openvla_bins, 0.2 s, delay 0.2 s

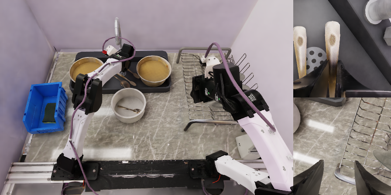R 206 -25 700, -24 -29 92, 96 -23 18, 50. L -145 -192 1047, -35 -23 91, 60 -80 3, 14. Camera 860, 2 -51 -86

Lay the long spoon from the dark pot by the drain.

128 128 128 128 128 128 155 128 128 127 128 129 128 0
